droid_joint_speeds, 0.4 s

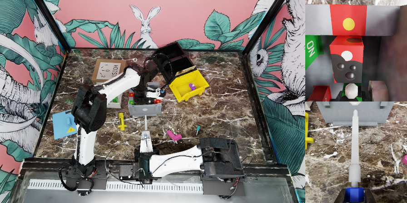R joints 94 109 68 -48 50 88, 107 38 72, 76 6 -65, 7 -100 0, 21. L joints -35 120 99 -68 -1 49, 327 70 72, -1 0 -100, -100 -7 1, 20. Camera -97 6 875, 47 1 -88, 2 -100 0

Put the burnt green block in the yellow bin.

[0.00, 0.00, 0.00, 0.00, 0.00, 0.00, 1.00, 0.00, -0.05, 0.24, -0.27, 0.00, 0.00, 1.00]
